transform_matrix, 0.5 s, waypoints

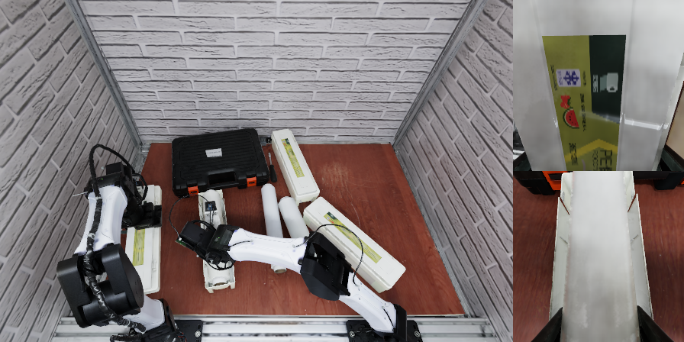R 278 191 68, 64 14 -76, 19 -98 -3, 64. L 264 397 138, 9 2 -100, 20 -98 0, 87. Camera -111 63 885, 62 -1 -78, 0 -100 1
right matrix: 0.749 0.186 0.636 0.278 0.124 -0.982 0.140 0.191 0.651 -0.026 -0.759 0.068; gripper: 0.064
left matrix: 0.975 0.202 0.094 0.264 0.201 -0.979 0.019 0.397 0.096 0.000 -0.995 0.138; gripper: 0.087

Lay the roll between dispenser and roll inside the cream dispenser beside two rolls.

right matrix: 0.748 0.191 0.636 0.277 0.142 -0.982 0.129 0.189 0.649 -0.006 -0.761 0.061; gripper: 0.048
left matrix: 0.974 0.206 0.093 0.264 0.205 -0.979 0.020 0.396 0.095 -0.001 -0.996 0.138; gripper: 0.076
